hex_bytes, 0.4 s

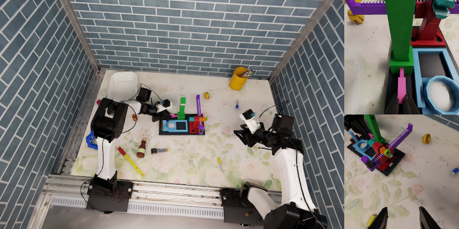R 323 727 352, -45 67 59, 79 1 61, 43. L 2 875 510, 86 52 2, 3 0 -100, 9. Camera 911, 2 86 51, 100 -2 0

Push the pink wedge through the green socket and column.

80080080080080080088B84981081B7E183182AFFF
